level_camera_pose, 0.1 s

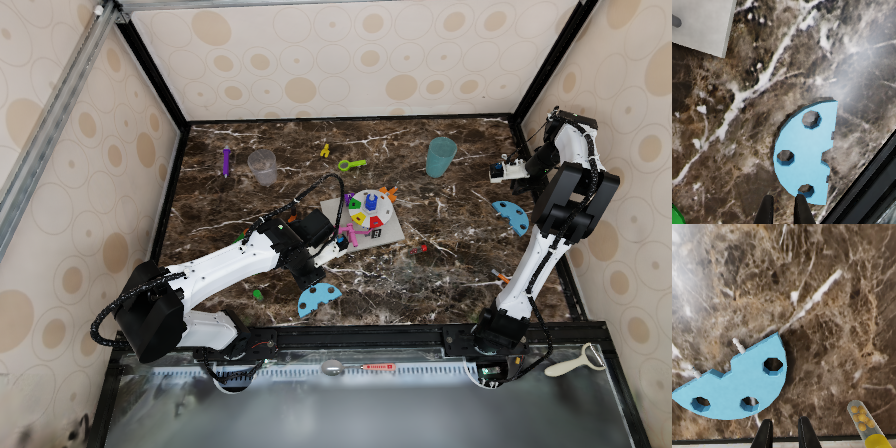R 491 846 557, -13 99 0, 1 0 100, 17. L -75 831 298, 18 98 5, 50 -5 -86, 13. Camera 923, -2 88 47, 100 2 0
R623712389487599500501500600017 L481708325518598505550495414013

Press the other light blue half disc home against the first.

R623712389487599501501500600017 L477711322512599506551499414013
